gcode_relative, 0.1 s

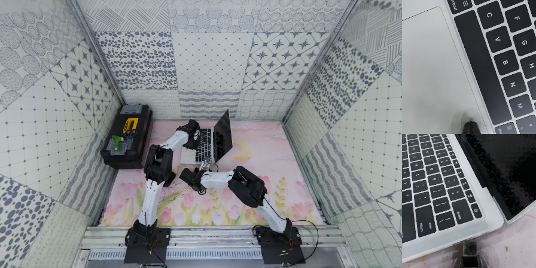R 348 22 13, 79 -30 -54, -37 -93 -1, 13. L 496 107 24, 30 -12 -95, -37 -93 0, 0. Camera -105 61 907, 63 -1 -78, -1 -100 0

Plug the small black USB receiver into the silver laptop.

T1 G91 G1 X0.8 Y0.7 Z0.0 A0.0 B0.2 C-0.1 S0.0
T2 G91 G1 X0.0 Y0.0 Z0.0 A-0.2 B0.0 C0.0 S0.0
